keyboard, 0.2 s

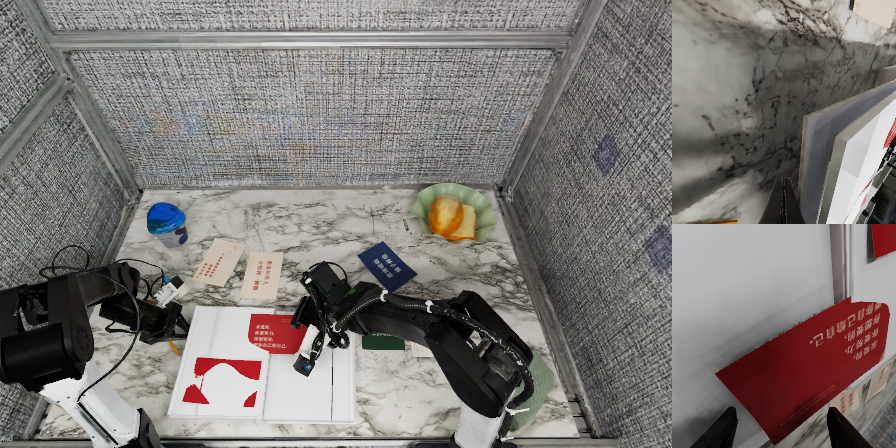R -70 832 382, -48 86 17, -81 -51 28, 64. L -340 857 380, 63 77 -1, 77 -63 0, 0. Camera 888, 0 77 64, 100 0 0

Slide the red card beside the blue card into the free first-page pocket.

R> a5 r3 w1
